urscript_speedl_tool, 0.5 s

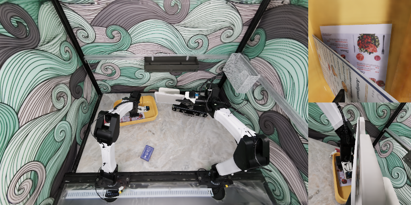R 140 551 496, -97 12 21, 13 -48 87, 14. L -154 811 575, -8 94 34, 19 35 -92, 42. Camera 891, 0 76 65, 100 0 0

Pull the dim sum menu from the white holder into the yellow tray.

speedl(in_tool([0.000, 0.000, 0.000, 0.00, 0.00, 0.00]), a=5) # right
rq_move(255) # right
speedl(in_tool([-0.052, -0.008, -0.110, 0.04, -0.02, 0.16]), a=5) # left
rq_move(136) # left
